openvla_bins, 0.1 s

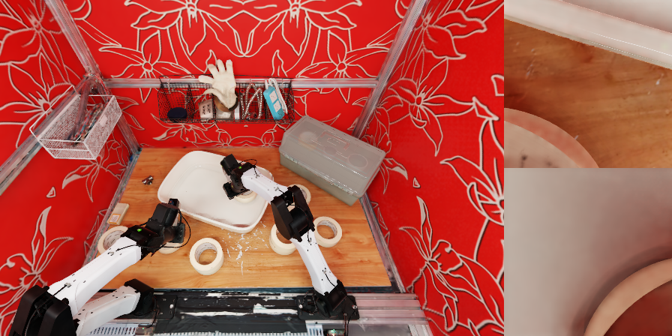R -77 107 1012, -19 36 92, 86 -40 33, 49. L -282 234 858, 3 14 99, 100 6 -4, 25. Camera 880, 0 -65 -76

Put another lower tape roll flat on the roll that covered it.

128 128 128 128 128 128 146 128 128 128 128 128 128 33
